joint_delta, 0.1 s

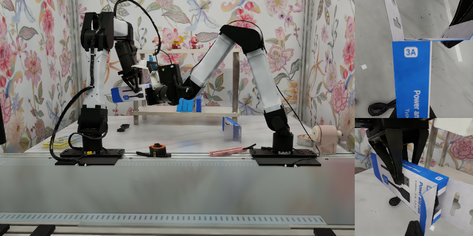R joints 75 110 56 43 43 2, 244 143 174, 84 52 -13, 53 -84 10, 0. L joints -8 103 99 -89 19 99, 305 203 188, -10 -32 -94, -96 29 0, 21. Camera -1071 -17 333, 98 4 -19, 4 -100 -1

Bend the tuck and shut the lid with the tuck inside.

R478458459528478490500 L500500499500496499499
